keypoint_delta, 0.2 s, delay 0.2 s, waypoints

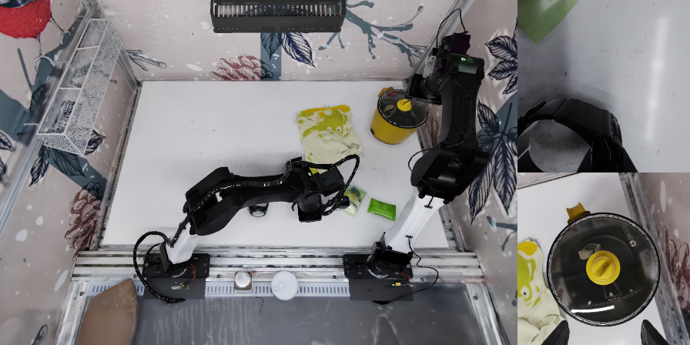R 482 696 620, 13 88 46, 96 0 -27, 55. L 157 890 311, 20 98 1, 1 1 -100, 18. Camera 931, -1 89 46, 100 1 0

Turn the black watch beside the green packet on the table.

R500501498495499503504499502 L503508504501500466503500526
